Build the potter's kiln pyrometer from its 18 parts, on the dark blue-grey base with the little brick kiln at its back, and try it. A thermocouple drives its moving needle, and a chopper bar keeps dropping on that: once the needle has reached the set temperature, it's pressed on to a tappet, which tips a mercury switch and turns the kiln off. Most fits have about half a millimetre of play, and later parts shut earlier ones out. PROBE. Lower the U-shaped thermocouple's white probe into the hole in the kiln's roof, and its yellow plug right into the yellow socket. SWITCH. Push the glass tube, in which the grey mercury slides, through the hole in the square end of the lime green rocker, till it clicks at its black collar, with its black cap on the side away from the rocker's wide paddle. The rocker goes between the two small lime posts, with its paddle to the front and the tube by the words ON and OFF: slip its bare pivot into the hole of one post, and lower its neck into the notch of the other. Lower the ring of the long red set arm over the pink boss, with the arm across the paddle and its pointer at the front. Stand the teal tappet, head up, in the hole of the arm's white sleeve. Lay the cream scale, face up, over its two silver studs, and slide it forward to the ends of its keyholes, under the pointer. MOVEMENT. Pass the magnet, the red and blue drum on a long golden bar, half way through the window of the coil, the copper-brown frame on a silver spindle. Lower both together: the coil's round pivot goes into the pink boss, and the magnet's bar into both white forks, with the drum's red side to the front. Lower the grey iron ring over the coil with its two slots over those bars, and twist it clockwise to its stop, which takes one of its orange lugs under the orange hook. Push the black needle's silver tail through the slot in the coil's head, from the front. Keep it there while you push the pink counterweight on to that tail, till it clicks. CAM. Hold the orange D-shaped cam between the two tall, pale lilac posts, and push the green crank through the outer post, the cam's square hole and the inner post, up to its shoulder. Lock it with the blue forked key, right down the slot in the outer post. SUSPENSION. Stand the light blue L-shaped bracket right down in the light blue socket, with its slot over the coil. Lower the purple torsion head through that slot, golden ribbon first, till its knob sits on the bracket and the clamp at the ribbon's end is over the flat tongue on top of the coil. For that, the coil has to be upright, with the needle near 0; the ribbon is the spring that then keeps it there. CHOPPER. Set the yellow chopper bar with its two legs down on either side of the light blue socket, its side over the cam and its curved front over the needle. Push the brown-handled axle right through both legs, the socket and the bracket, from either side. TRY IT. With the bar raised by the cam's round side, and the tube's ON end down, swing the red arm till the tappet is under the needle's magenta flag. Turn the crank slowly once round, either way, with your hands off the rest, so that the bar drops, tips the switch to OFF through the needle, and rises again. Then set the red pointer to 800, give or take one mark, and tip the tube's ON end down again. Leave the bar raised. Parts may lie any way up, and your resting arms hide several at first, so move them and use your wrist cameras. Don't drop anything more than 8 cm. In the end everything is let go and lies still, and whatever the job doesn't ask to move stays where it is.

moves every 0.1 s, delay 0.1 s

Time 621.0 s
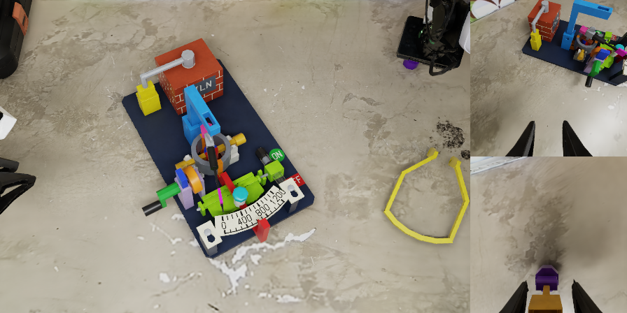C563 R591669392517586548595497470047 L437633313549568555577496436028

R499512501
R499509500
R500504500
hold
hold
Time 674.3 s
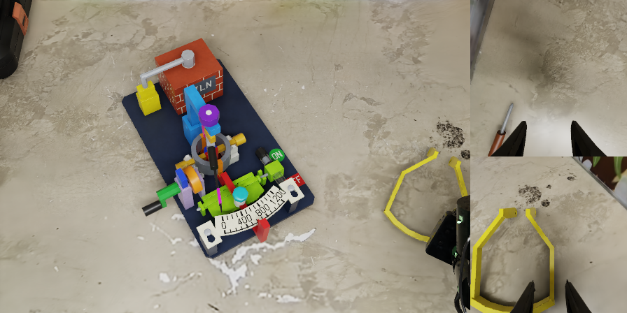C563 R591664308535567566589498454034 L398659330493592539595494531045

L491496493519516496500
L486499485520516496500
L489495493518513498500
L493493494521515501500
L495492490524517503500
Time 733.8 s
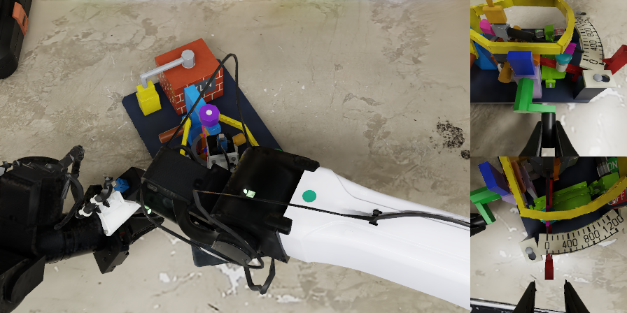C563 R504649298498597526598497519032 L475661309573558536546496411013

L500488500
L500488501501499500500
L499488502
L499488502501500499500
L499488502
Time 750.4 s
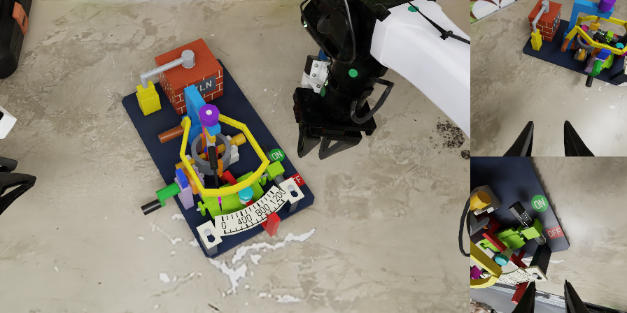C563 R533652329483596480598519506032 L436633313549568555576497436031

R470515517501479521500
R472515516502480521500
R478512512501485516500
R480511510501487515500
R481509509501488514500
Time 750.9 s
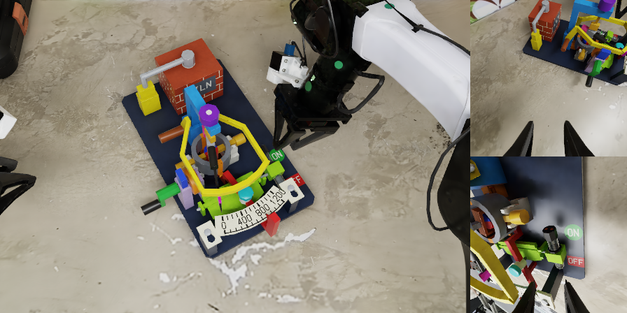C563 R524658336466591476587540529032 L436633313549568555576497436031

R482509510501488514500
R484509508500490511500
R487510505500492509500
R488510504499494508500
R489510503499495508500
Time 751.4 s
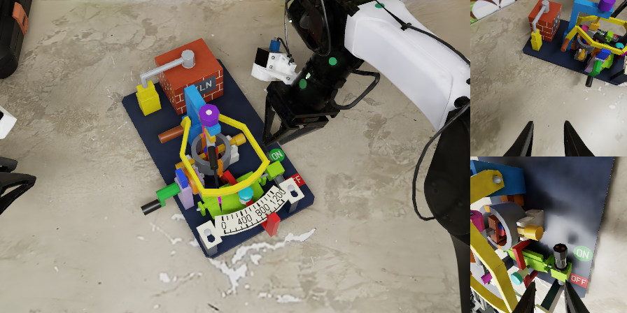C563 R520660339459588475578548540032 L436633313549568555576497436031

R490513504498495508500
R490513505498495507500
R491511503497496506500
R492508502497497505500
R493505500497498504500
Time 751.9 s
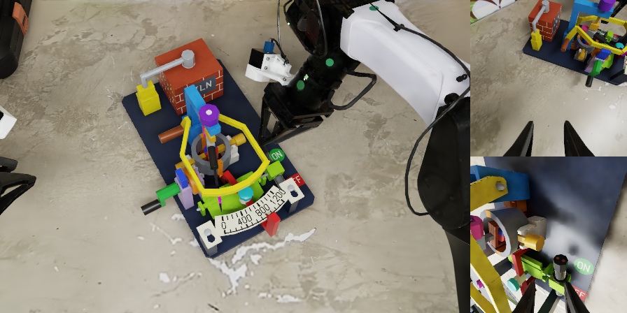C563 R518663341456586474573552545032 L436633313549568555576497436031

R494504500497499503500
R494505499497499503500
R495505499496500503500
R496505498496500502500
R497503498497500501500
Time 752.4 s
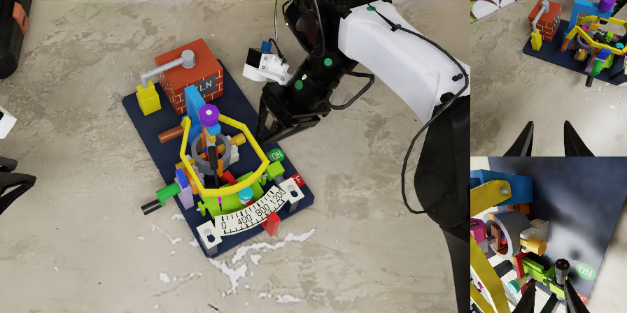C563 R517663342454584473571554545032 L436633313549568555576497436031

R499500498
R500499498
R500499498
hold
hold
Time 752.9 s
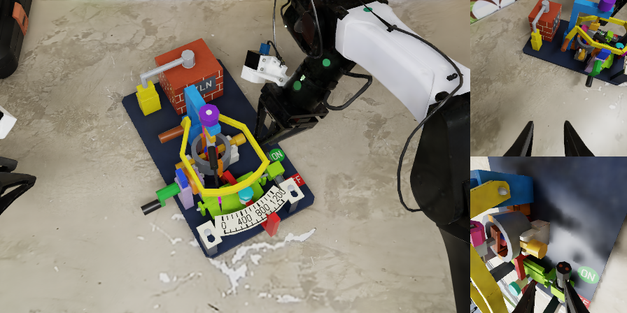C563 R517664341453583471571555544032 L436633313549568555576497436031

hold
R501505498499500500495
R503511496498500499495
R503513496498500499494
R503515497499500500494
R502514501500500500494
R501513502501500500494
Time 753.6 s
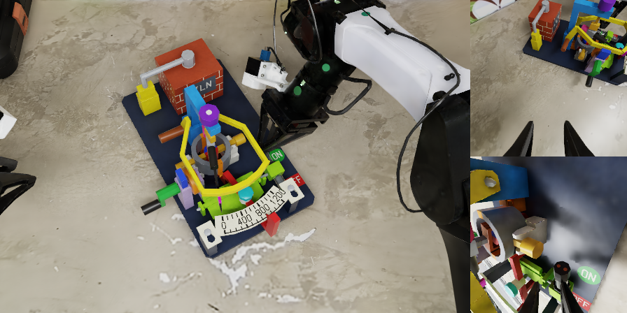C563 R517666340454583469571556543023 L436633313549568555576497436031

R501512503501501500494
R501514502500501500494
R501515501500500500494
R501515501500501500494
R502513500499501500495
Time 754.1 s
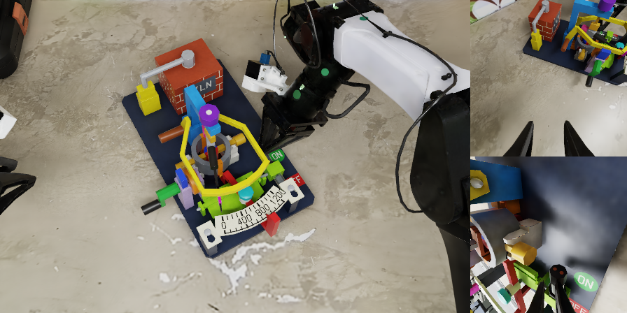C563 R517668340454583470571556543012 L436633313549568555576497436031

R502511499499500500495
R500506503501500500495
R499503505502500501495
R499503505
R499503505
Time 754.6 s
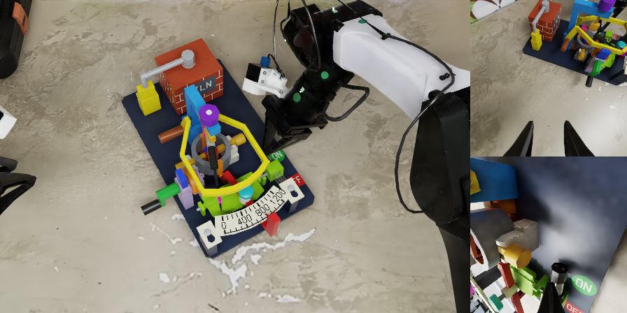C563 R517670340454583469571556543000 L436633313549568555576497436031

R499503505
R499503505502500501507
R499503505
R499503505
R500502504
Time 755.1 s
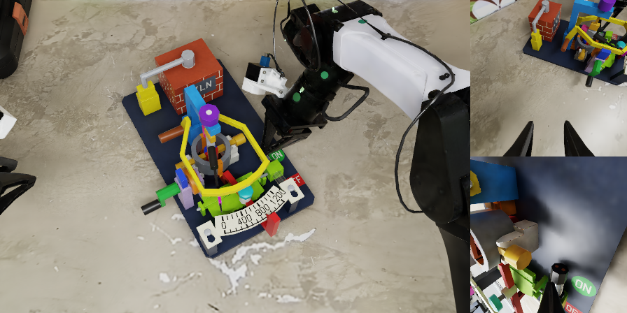C563 R517670340453583470571556544000 L436633313549568555576497436031

R500502503
hold
hold
hold
hold
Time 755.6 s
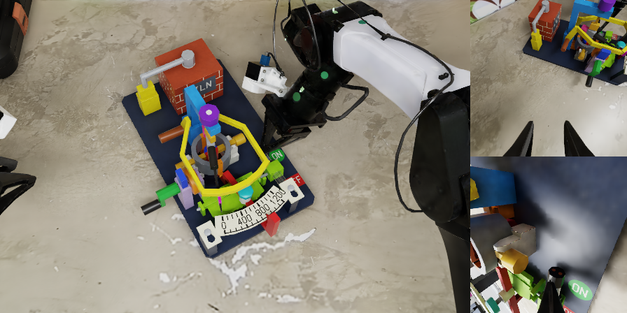C563 R517671341453583471570556544000 L436633313549568555576497436031

hold
R501483499
R502467498
R514455501507500502500
R526449502513500505500
R540443499518501506500
R546434500524502507500
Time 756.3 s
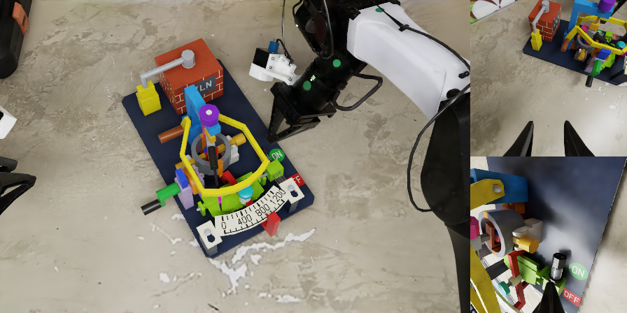C563 R521662343451583475570555546000 L436633313549568555576497436031

R546436496528501507500
R546442491530500506500
R540455486527500504500
R536463486526500502500
R528471488523499501500
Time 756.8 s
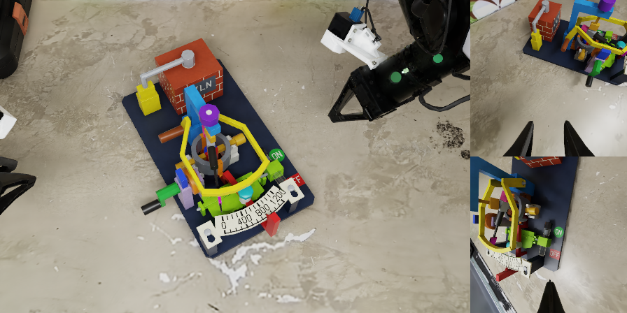C563 R541642340444583502569545557000 L436633313549568555576497436031

R527474485523500500500
R529476482524500499500
R525479482521500499500
R525479480523500498500
R525482478524501497500
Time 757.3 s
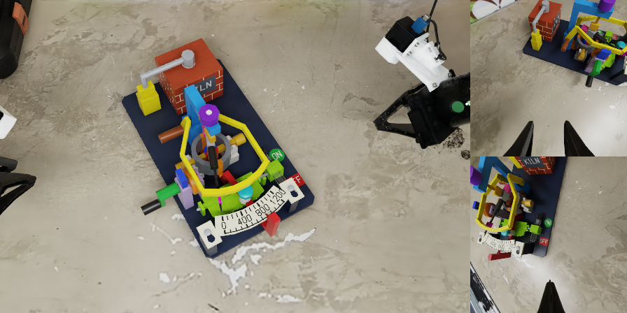C563 R553636334444580521570532564000 L436633313549568555576497436031

R520488479520501497500
R518488480521501496500
R515491484520500495500
R515496482518501495500
R512495488515501496500
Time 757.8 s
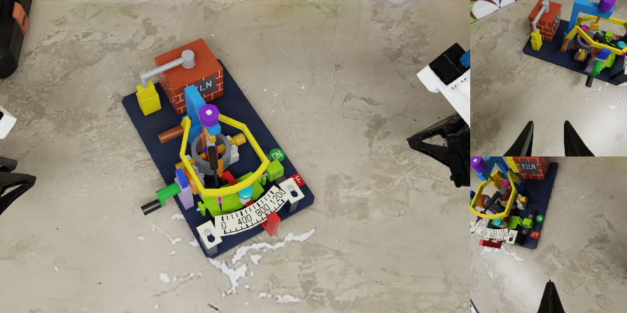C563 R563633325448575541573514567000 L436633313549568555576497436031

R508496491513500497500
R506499493510500497500
R505501491508501498500
R505500491508501498500
R504498492508502498500
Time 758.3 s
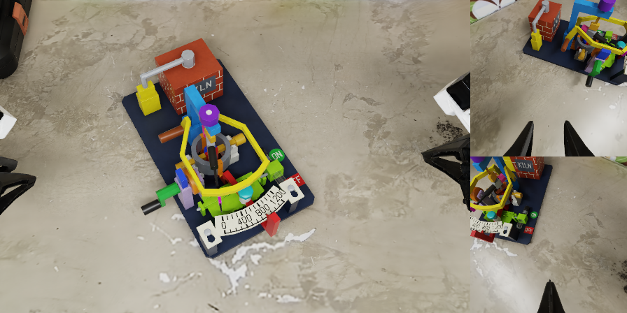C563 R567633320451572549574505567000 L436633313549568555576497436031

R504499493507502498500
R503499493507501498500
R504500494506502498500
R503499496505501498500
R501498498505501499500
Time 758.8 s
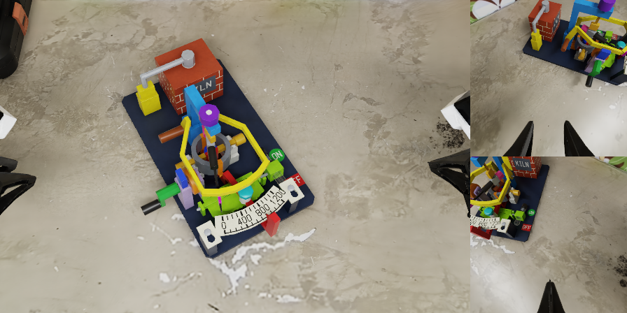C563 R568634318453570553575501566000 L436633313549568555576497436031

R501498499504500499500
R501498499504500499500
R500498499504500499500
R500498499503501500500
R499498499
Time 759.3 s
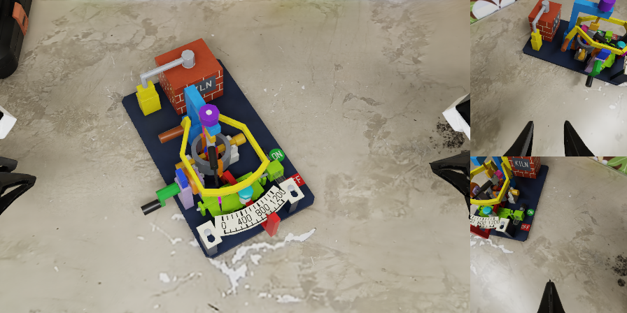C563 R569634317453570554575499566000 L436633313549568555576497436031

R500498500
hold
hold
hold
hold
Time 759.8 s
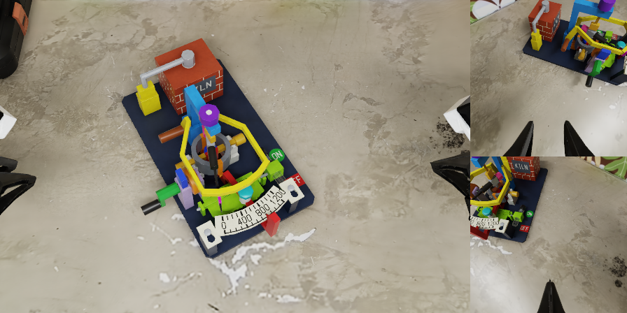C563 R569633317453569556575498566000 L436633313549568555576497436031

R500500500500500500540
R500500500500500500540
R500500500500500500523
hold
hold
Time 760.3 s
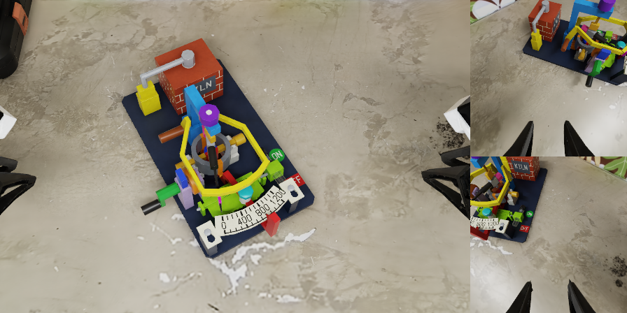C563 R569633317453569556576498565039 L436633313549568555576497436031

hold
hold
hold
hold
hold
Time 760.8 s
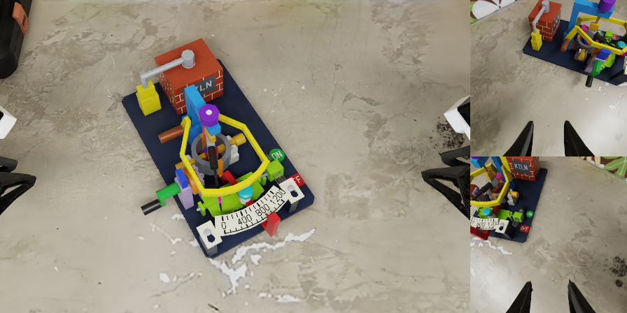C563 R569633317453569556576498565039 L436633313549568555576497436031

hold
hold
hold
hold
hold
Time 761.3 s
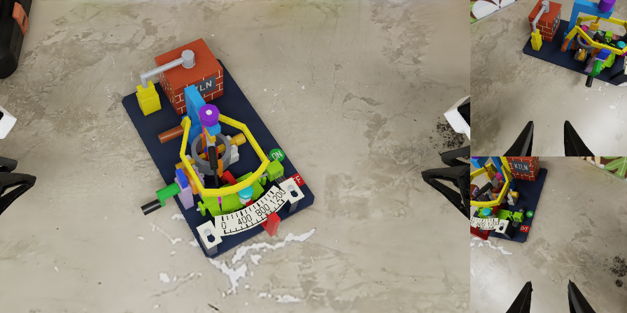C563 R569633317453569556576498565039 L436633313549568555576497436031

done
